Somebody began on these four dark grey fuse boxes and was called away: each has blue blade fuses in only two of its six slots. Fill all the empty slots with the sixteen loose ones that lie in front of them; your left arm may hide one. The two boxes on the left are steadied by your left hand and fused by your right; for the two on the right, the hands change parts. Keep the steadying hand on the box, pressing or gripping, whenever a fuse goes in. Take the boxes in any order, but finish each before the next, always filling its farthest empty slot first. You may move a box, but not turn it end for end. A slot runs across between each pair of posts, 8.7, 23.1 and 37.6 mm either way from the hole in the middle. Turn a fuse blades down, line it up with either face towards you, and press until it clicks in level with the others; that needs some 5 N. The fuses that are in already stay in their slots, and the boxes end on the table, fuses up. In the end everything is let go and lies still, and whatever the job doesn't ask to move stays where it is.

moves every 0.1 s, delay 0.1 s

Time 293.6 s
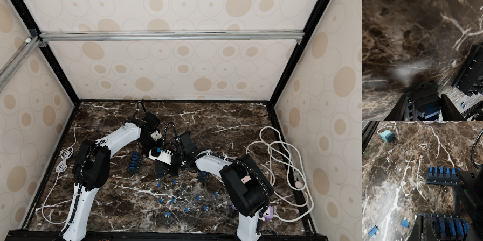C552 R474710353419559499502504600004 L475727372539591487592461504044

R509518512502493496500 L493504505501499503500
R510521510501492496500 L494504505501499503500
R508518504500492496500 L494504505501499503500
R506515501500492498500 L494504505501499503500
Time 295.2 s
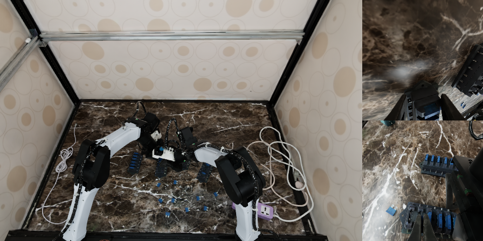C552 R478716359423563494492500600004 L475727372539591487592461504044

L494504504501499503500
R499501499500501500500 L493504504501499503500
L493504505501499503500
R498501498500504500500 L493504504501499503500
R497502498500506500500 L494504505501499503500
R498503498500507500500 L494504504501499503500
R497501498501508500500 L494504504501499503500
R497499498501507499500 L494504504501498503500
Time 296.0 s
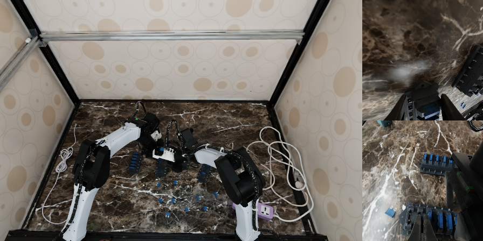C552 R477717359422562496496501600004 L475727372539591487592461504044

R498498497502506499500 L494504504501498503500
R498497497502505499500 L494504504501498503500
R499497497502504499500 L494504504501498503500
R499497497501503499500 L494504504500498503500
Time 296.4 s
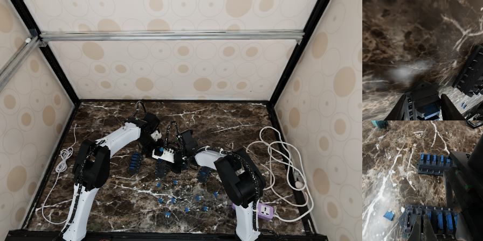C552 R477718359421562499500501600004 L474727373539591487592461504044

R499497496 L494503504500498502500
R500497497 L494503504500498502500
R500497497 L494503504
R500497497 L494504504
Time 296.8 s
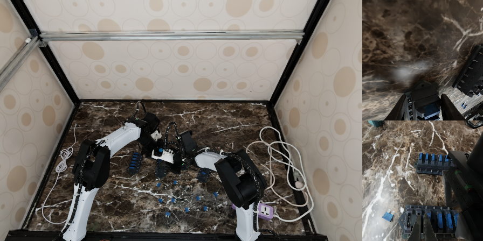C552 R477718359422563502503500600004 L474727373539591488592461504044

R500497497 L494503504500498502500
R500497497 L494503504500498502500
R500498497 L495503504
R499498497 L494503504
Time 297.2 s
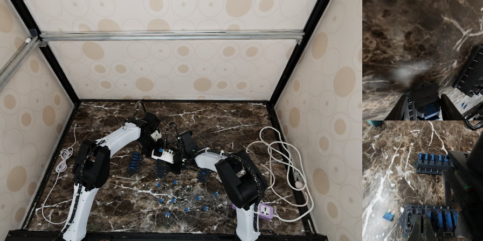C552 R477717359423563503504499600004 L474727373539591488592461504044

R499499497 L495503504
R499499497 L494503504
R499499497 L495503504
R499499497 L494503504
R499499497 L495503504
R499499498 L494503504
R499499498 L494503504
R499499498 L495503504
R499499498 L495503504
R499499497 L494503504
R499499497 L494503504
R498498497499500500500 L495503504
R498498496 L494503504
R497498496499501501500 L495503504
R497497495499502501500 L495503504500498502500
R496497495 L494503504501498502500
R496498495 L495503504501498502500
R496499496 L495504506501498502500
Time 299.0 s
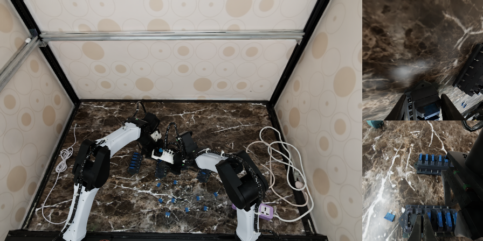C552 R477717358422563504505500600004 L474727372539591487592461504044

R496499497 L495503506502498502500
R496499497 L495503506502498502500
R496499497 L495503506502498502500
R497499497 L495503507502498502500
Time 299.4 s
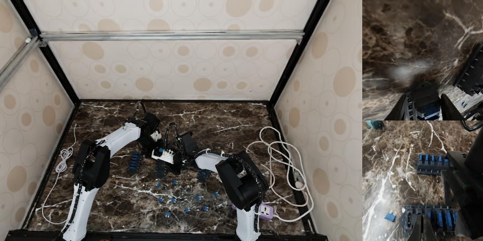C552 R477717358422563504505501600004 L474727372539591486592462504044

R497499498 L495503507502498502500
R497499498 L496504508502498502500
R498499499 L496503508502498502500
R498499499 L496503508502498502500
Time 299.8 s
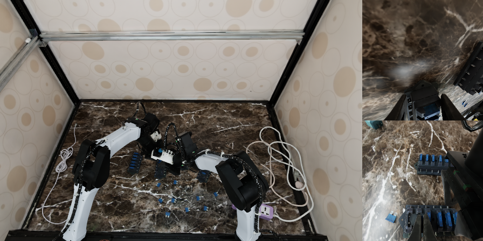C552 R477717358423563504506501600004 L474727371538591486592462503044

L496503509502497502500
L496503509502497502500
L496503509503497502500
L497503509503497502500
L496503509503497502500
L497503509503497502500
R498499498 L497503509503497502500
R498499497 L497503510503497502500
R497499496501498500500 L497503509503497502500
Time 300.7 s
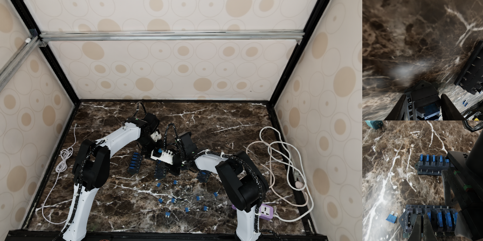C552 R476717357423563504506500600004 L474727371538591485592462503044

R497500495 L497503510503497502500
R497500495 L497503510503497501500
R497500495 L497503510503497501500
R498500496 L497503510503496501500
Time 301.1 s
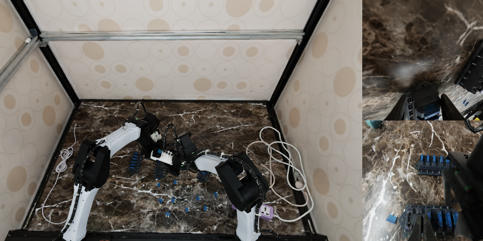C552 R476717357423563505506500600004 L474727371538591485593462502044

R498500496 L497503511503496501500
R498500496 L497503511503496501500
R498500496 L497503511503496501500
R498500496 L497503511503496501500
R498500496 L497503511503496501500
R498500496 L498503511503496501500
R498500496 L498503511503496501500
R498500497 L498503511503496501500
R498500497 L498503511503496501500
R498500497 L498503511503496501500
R498500497 L498503512503496501500
R498500497 L498503512503496501500
R499500497 L498503512503496501500
R498500497 L498503512503496501500
R498500496 L498503512503496501500
R498500496 L498503512503496501500
R497500496499500501500 L498503512503496501500
R496501495 L498503512503496501500
R496501495 L498503512503496501500
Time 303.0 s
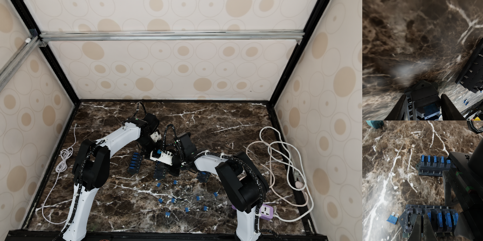C552 R476717357423563505506499600004 L473727370537591484593462502044

R496501495499501501500 L498503512504496501500
R496501495 L499503513503495501500
R496501495 L499503513503495501500
R496501496 L499503513504495501500
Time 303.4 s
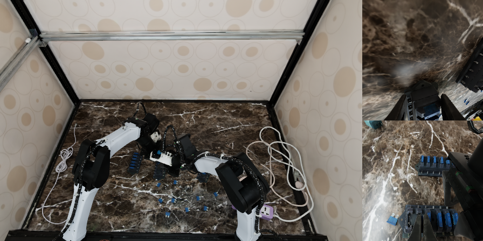C552 R476717356423563507507498600004 L473727370537591484593463502044

R496501496 L499503513504495501500
R497501496 L499503513504495501500
R497501496 L499503514504495501500
R497501496 L499503514504495501500
R497501496 L499503514504495501500
R497501496 L499503514504495501500
R497501496 L499503514504495501500
R497501496 L499503514504495501500
R497501496 L499503514504495501500
R497501496 L499503514504495501500
R497501496 L500503514504495501500
R497500496 L499503514504495501500
R497500496498498501500 L499503514504495501500
R497499495498497501500 L500503514504495501500
R496498495498496501500 L500503514504495501500
R496498494498495501500 L500503514504495501500
R496497494498494501500 L500503514504495501500
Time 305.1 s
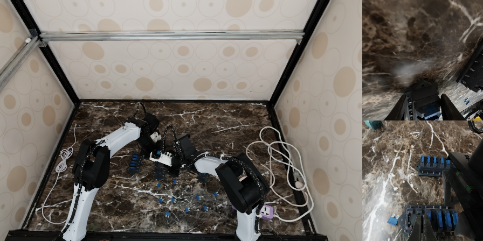C552 R475717356423563507507498600004 L473727370537591484593463502044

R496497494497494501500 L499503514504495501500
R496496494497494501500 L499503514504495501500
R496496494497495501500 L500503514504496501500
R496497494497495502500 L500503515505496500500
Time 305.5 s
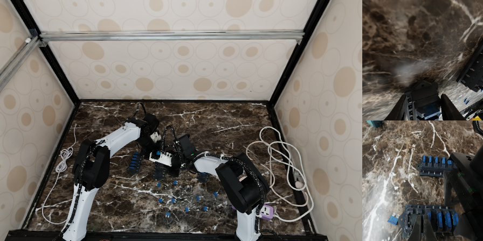C552 R475716356423564506505497600004 L473727370537591483593463503044

R496497495496496502500 L500503515505496500500
R496497495496496502500 L500503515505496500500
R496497495496496502500 L500503515505496501500
R496498495497496502500 L500503516505496500500
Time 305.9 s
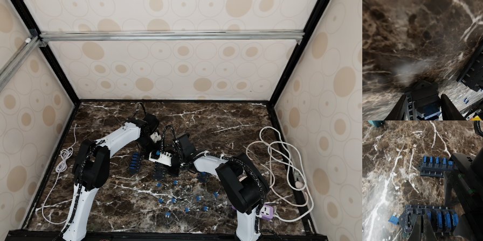C552 R475716356424564505504497600004 L473727369537591483593463503044

R496498495497497503500 L500503516505496500500
R497498496497497503500 L500503516505496500500
R497498496497497503500 L500503516506496500500
R497498496497497502500 L500503517506496500500
R497498496497497502500 L500503517506496500500
R497498496497497502500 L500503517506496500500
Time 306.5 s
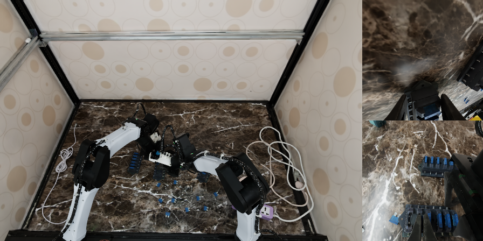C552 R475716356424564504504498600004 L473727369537591482593463503044

R497499496497497502500 L501503517506496500500
R497499497497498502500 L500503517506496500500
R497499497497498502500 L501503517506496500500
R497499497497498502500 L500503517506496500500
R497499497497498502500 L500503517506496500500
R497499497497498502500 L501503517506496500500
R497499497497498502500 L501503517506496500500
R497499497497498502500 L501503517506496500500
R497499497497498502500 L501503518506496500500
R497499497497499502500 L501503518506496500500
R497498496497499502500 L501503518506496500500
R497498495497501503500 L501503518506496500500
R496497494497502503500 L501503518506496500500
R496496493498504503500 L501503518506496500500
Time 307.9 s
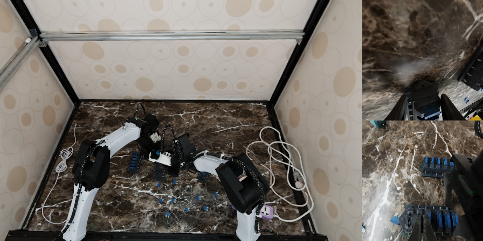C552 R475716355423564504504499600004 L473727369537591482593463503044

R496495492498504503500 L501503518506496500500
R496495492499504502500 L501503518506496500500
R497495493499504501500 L502503520507496500500
R498495496500504501500 L504503524509496499500
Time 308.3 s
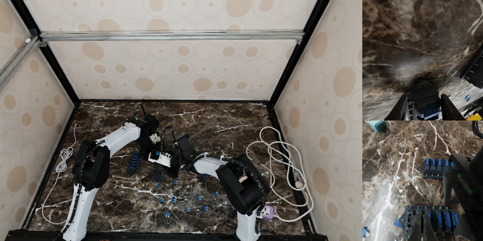C552 R474716354422563504506501600004 L472727367535591479593465504044

R499496498501503500500 L505503526510496498500
R500496500 L505503527511496498500
R500496500 L506503527511496498500
R500496500 L506503527511496498500
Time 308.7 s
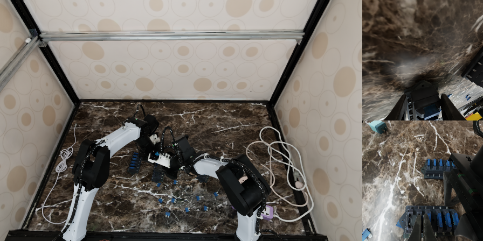C552 R474715353422563504507502600004 L472727367535591478594465504044

R500496500 L505503527511496498500
R500496500 L505503527511496498500
R500496500 L506503527511496498500
R500496500 L506503527511496498500
R500496500 L506503527511496498500
R500496500 L506503527511496498500
R500496500 L505503527511496498500
R500496500 L506503527511496498500
R500496499 L506503527511496498500
R499496499 L506503527511496498500
R498496497 L506503527511496498500
R498496495502501500500 L506503527511496498500
R497496494 L506503527511496498500
R496496492501500501500 L506503527511496498500
R496496492 L506503528511496498500
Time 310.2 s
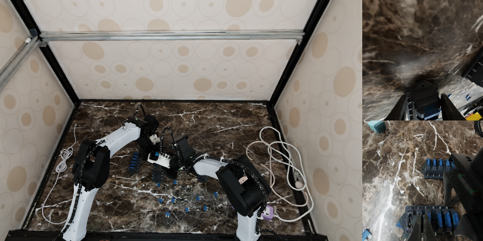C552 R473715352422563504507502600004 L472727367535591479594465504044

R498499497 L505503525510496498500
R512505521506509496500 L503502516505497498500
R519510534508514494500 L503502513504498498500
R519511536509515493500 L503502512504498498500
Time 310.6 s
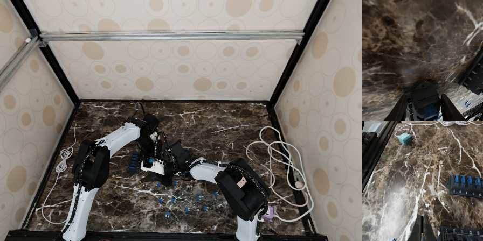C552 R467712341419557489493509599004 L472727371535592485594465504044

R519511537509515493500 L503502511504498498500
R519511537510515493500 L503502511503498498500
R517510535510514493500 L503502510503499498500
R512509529510512494500 L503502510503499498500
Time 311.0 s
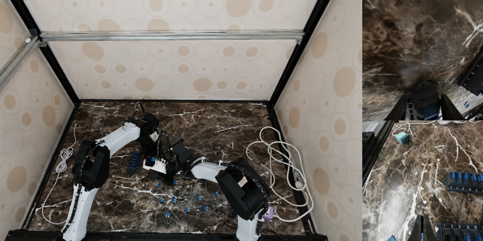C552 R469713343419557492497509600004 L472727371536592485593465505044

R507506523509510494500 L503502510503499498500
R505506518507508495500 L503502509503499498500
R505505515506506495500 L503502509503499499500
R504504511504505496500 L503502509503499499500
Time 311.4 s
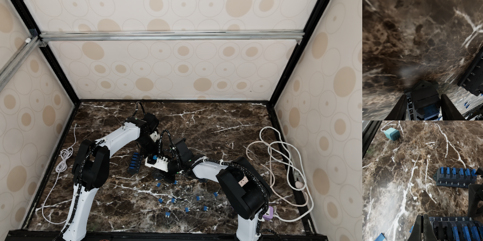C552 R471714347420559499502504600004 L472727371536592486593465505044

R504503508503504497500 L503502509503499499500
R502502505502502498500 L503502509503499499500
R501501503 L503502508503499499500
L502502508502499499500
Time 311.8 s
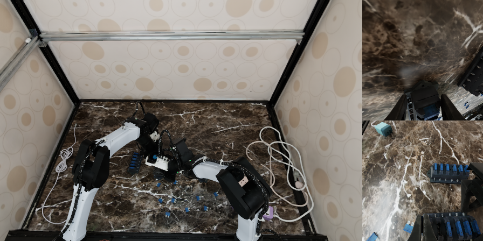C552 R472715349422562504506501600004 L472727371536592486593465505044

L503502508502499498500
L503502508502499498500
L503502508502499499500
L503502508502499499500
R500500501 L503502508502499499500
R501500503 L503502508502499498500
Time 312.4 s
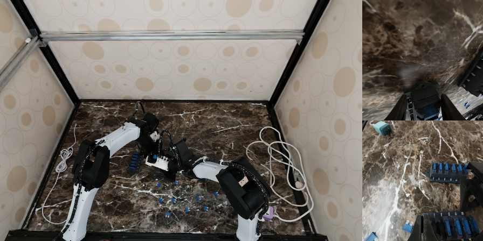C552 R472715350422562505506500600004 L472727372536592486593465505044

R503501507499497500500 L502502508502499498500
R504502511499496500500 L503502508502499499500
R504503512498494500500 L503502508
R504508510497493499500 L502502508
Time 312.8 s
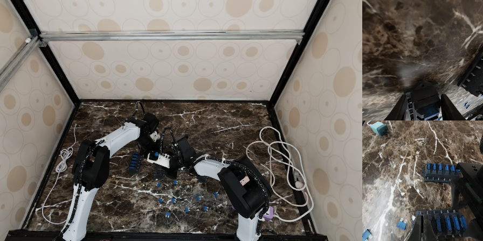C552 R473713354421561507506497600004 L472727372536592486593465505044

R504513504495493498500 L502502508
R503514499494494498500 L503502508
R501512495494495499500 L503502508
R499511494495496499500 L503502508
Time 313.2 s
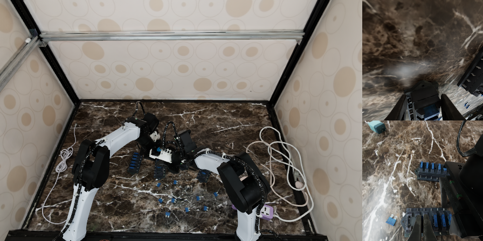C552 R475713358421562504503496600004 L472727372536592486593465505044

R498510494495497499500 L503502508
R498510495495497499500 L503502508
R498509495495498500500 L502502508
R498509495495498500500 L503502508
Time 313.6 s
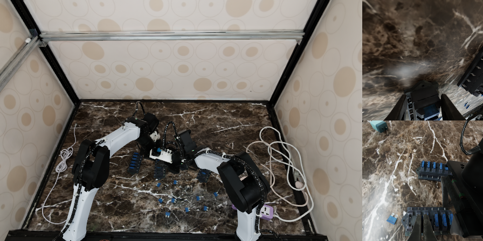C552 R475713358421562503501497600004 L472727372536592486593465505044

R498509495495498500500 L502502508
R499505497497499500500 L503502508
R499501498 L503502508
L503502508
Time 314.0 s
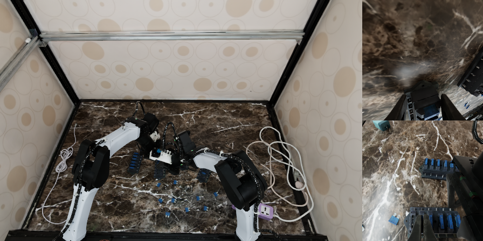C552 R475716357422562499500501600004 L472727372536592486593465505044

L502502507
L503502507
L503502506
L503502506
L503502506
L503502506
L503502506
L503502506
L503502506
L503502506
L503502506
R500505501499500499500 L503502506
R500511501498500498500 L503502506
R501516500497500497500 L503502506
R501520499495500497500 L503502506
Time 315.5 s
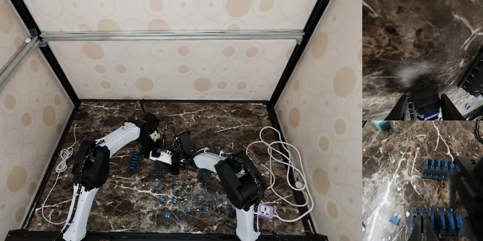C552 R475716356422562499499501600004 L472727372535593487594465504044

R504524497494501495500 L503502506
R506525494494501493500 L503502506
R508526494494502492500 L503502505
R511528494493502492500 L503502505
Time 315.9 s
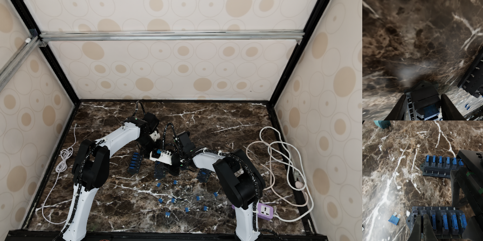C552 R475718356422563498500503600004 L472727372535593487594465504044

R506519497496501495500 L503502505
R500509500498500499500 L503502505
R500509499 L503502505
R500510499 L503502505
R500510499 L503502505
R500510499 L503502505
R500509500 L503502505
R501509500 L503502505
R501509499 L503502505
R501508499 L503502505
R501506499 L503502505
R502506499 L503502504
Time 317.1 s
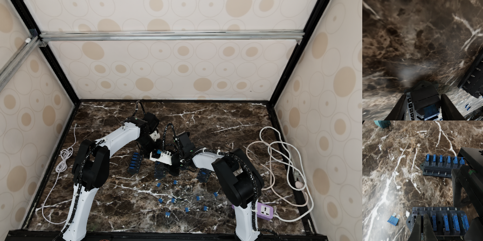C552 R475719356422562497499503600004 L472727372535593488594465504044

R502506500 L503502504
R502506500 L503502504
R502505500 L503502504
R502505500 L503502505
R502505500 L503502504
R502504500 L503502504
R502504500 L503502504
R502504500 L503502504
R502504500 L504502504
